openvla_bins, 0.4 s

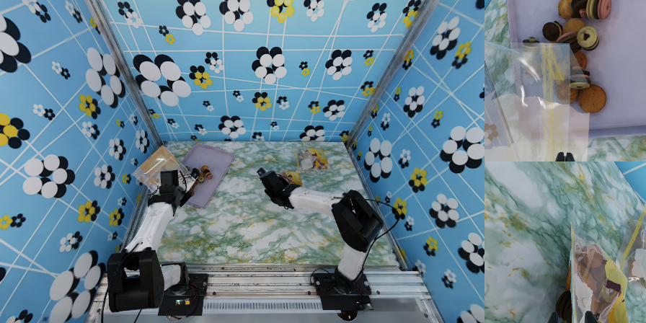R 167 104 948, 16 -18 97, 69 -69 -24, 19. L -265 121 874, -8 -5 100, 72 69 9, 2. Camera 886, -1 -63 -77

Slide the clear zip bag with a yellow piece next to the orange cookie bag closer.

126 150 109 127 79 68 34 123 175 102 81 143 52 0
